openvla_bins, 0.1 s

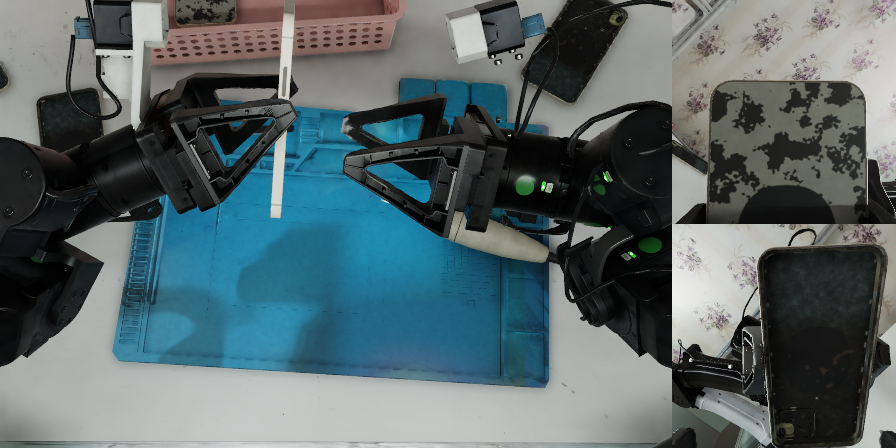R 18 -55 586, -99 -16 -6, 0 -37 93, 86. L -42 -86 597, 92 -38 -11, 6 41 -91, 70. Camera 859, 0 -32 -95

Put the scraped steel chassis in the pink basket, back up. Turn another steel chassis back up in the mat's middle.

137 128 129 129 130 127 246 131 133 136 134 118 139 87
